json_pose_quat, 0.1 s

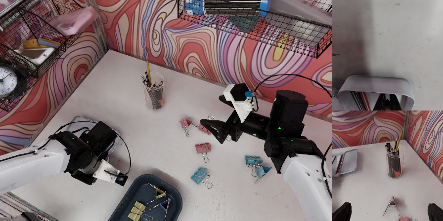R 476 -8 215, 22 92 -32, 97 -24 -2, 94. L 228 285 28, 7 16 -99, -100 -1 -7, 5. Camera 135 -10 722, 48 21 -85, 40 -92 0
{"right": {"position": [0.476, -0.008, 0.215], "rotation": [0.366, -0.643, -0.498, -0.453], "gripper": 0.094}, "left": {"position": [0.228, 0.285, 0.028], "rotation": [0.081, -0.710, 0.699, 0.029], "gripper": 0.005}}

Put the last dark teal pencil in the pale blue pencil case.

{"right": {"rotation": [0.366, -0.643, -0.497, -0.453]}, "left": {"position": [0.228, 0.282, 0.028], "rotation": [0.078, -0.710, 0.700, 0.022], "gripper": 0.000}}
